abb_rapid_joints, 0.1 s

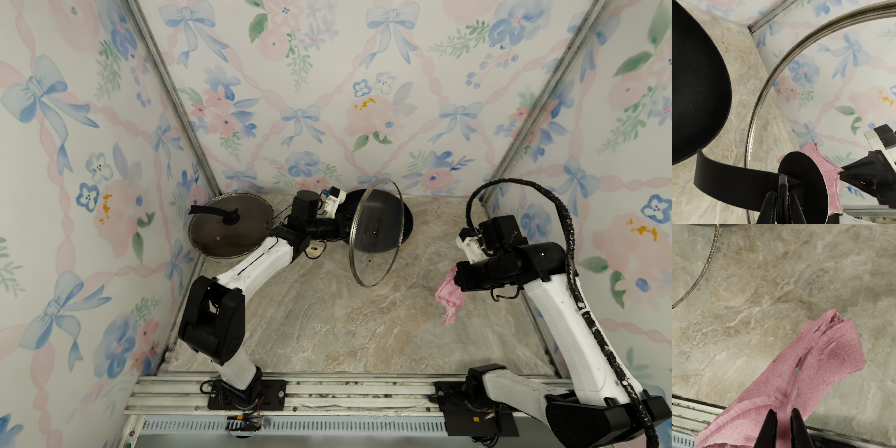R joints 10 67 79 -81 -6 4, 224 -246 239, 32 17 -93, 14 -98 -13, 9. L joints -24 95 73 -3 46 -40, 377 4 263, 28 -92 -29, -43 -39 82, 6. Camera -118 78 882, 63 -1 -77, 1 -100 1
T_ROB_R: MoveAbsJ [9.8,67.4,78.9,-81.1,-6.4,4.4], vmax, fine, tool0;
T_ROB_R: g_MoveTo 8.5;
T_ROB_L: MoveAbsJ [-23.9,94.8,73.2,-2.5,45.5,-39.9], vmax, fine, tool0;
T_ROB_L: g_MoveTo 6.3;

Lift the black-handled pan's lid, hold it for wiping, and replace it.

T_ROB_R: MoveAbsJ [14.5,69.8,82.4,-76.9,-8.7,6.0], vmax, fine, tool0;
T_ROB_R: g_MoveTo 0.0;
T_ROB_L: MoveAbsJ [-22.3,92.7,64.7,6.9,57.4,-50.6], vmax, fine, tool0;
T_ROB_L: g_MoveTo 0.0;
